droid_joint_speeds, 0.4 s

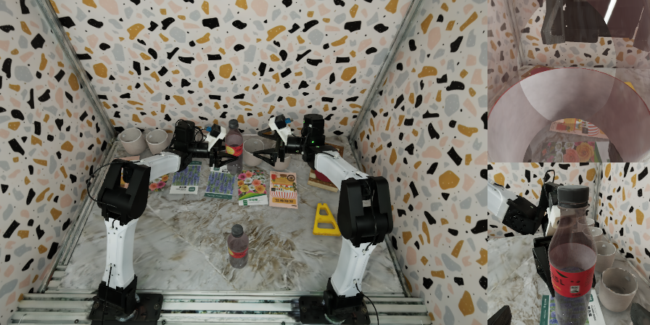R joints 8 110 82 3 -69 -22, 450 -80 262, 18 97 -14, 98 -19 -2, 95. L joints -17 126 88 18 68 17, 468 5 197, 8 -99 -12, -100 -8 3, 60. Camera -138 -24 875, 63 -1 -77, 1 -100 2

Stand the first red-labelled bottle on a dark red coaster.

[0.00, 0.00, 0.00, 0.00, 0.00, 0.00, 0.00, 0.00, 0.01, 0.01, -0.01, 0.01, 0.02, 0.60]
